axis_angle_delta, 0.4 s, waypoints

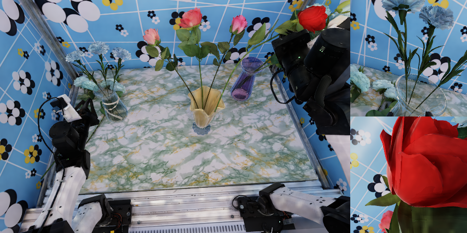R 326 -261 523, 99 -10 -6, -11 -58 -81, 0. L 351 340 259, 100 -1 -1, 0 -94 33, 28. Camera -88 29 827, 53 -1 -85, -5 -100 -2

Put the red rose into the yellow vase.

right position: -0.4 -0.8 1.2; rotation: -0.16 -0.49 -0.86 8.2
left position: 0.0 0.0 0.0; rotation: -0.48 0.88 0.02 0.1; gripper: 2.8
